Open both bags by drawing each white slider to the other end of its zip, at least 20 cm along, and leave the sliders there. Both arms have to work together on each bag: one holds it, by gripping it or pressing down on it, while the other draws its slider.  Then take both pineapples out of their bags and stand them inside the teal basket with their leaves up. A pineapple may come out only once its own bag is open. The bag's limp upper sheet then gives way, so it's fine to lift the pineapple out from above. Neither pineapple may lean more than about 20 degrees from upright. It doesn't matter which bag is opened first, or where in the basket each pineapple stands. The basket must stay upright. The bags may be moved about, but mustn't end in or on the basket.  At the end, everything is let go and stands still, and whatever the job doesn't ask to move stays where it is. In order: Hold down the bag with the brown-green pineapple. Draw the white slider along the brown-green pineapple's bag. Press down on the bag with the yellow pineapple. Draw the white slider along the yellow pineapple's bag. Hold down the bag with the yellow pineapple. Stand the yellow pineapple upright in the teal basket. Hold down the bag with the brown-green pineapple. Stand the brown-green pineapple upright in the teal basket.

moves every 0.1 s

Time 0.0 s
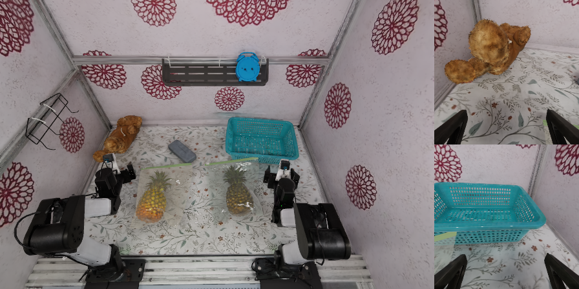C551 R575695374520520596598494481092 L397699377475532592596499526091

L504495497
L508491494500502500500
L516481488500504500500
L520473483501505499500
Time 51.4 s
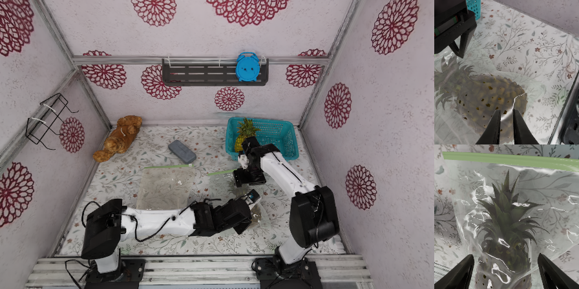C551 R533698353480598507596518523075 L537691319560565546560501420015

R494525504495499498500 L497526500498501505500
R492526503497499499500 L492527498498501506500
R492526502 L490527497497501507500
R493528500 L486533495497501510500
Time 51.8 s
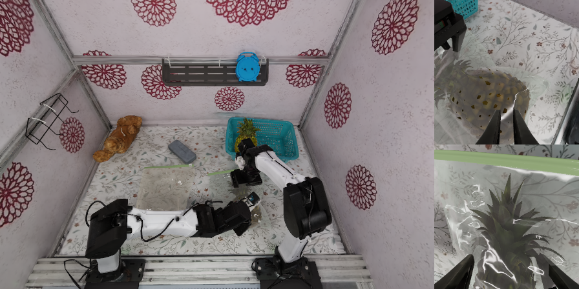C551 R531705355480598505596518523075 L537695319559567545559502420015

R495531497 L481541494496501513500
R495533497 L477549493495501516500
R494532498 L472556492494501519500
R495528498 L470560491493501521500
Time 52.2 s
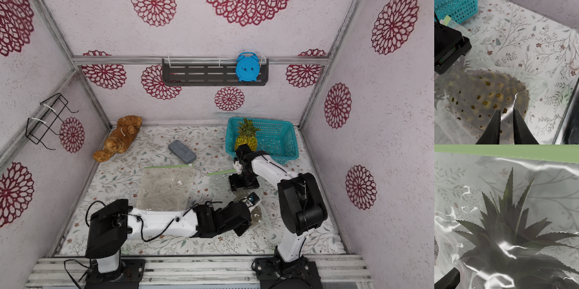C551 R529713355480598504596518523075 L537695319560566546559501420015

R496524498 L468564490493501523500
R498516497 L467564490493501523500
R499511496 L468564490493501523500
R500508495499500499478 L468563491493501522500
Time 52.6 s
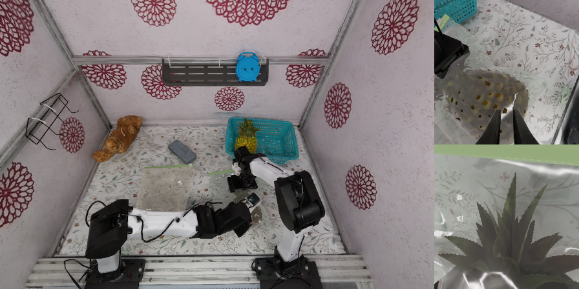C551 R528717356480598506596518523069 L537695319561565545559501419015

R501508493498500498478 L468562492493501522500
R502508492498500498488 L468562492493501522500
R502507492 L467562492493501523500
R502505495 L467562492493501523500
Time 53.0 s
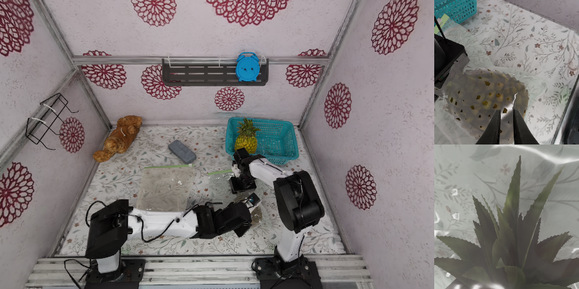C551 R528719355480598504596518523053 L537695319561565545559501419015

R501502499 L467562492493501523500
R500500500500500500460 L467562492493501523500
R500500500500500500460 L467562492493501523500
R500500499499500500461 L467562492493501523500
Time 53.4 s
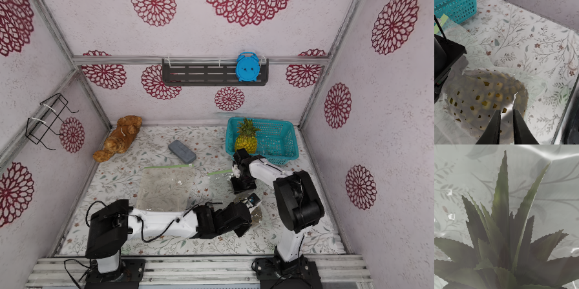C551 R528719355481598505596517522040 L537695319561565545559501419015

R500500500499500500462 L467562492493501523500
R500500500499500500462 L467562492493501523500
R499495503503500501490 L467562492493501523500
R499490506507500502490 L467562493493501523500
R497481511513500503490 L467562492493501523500
R496473516519500505490 L467562492493501523500
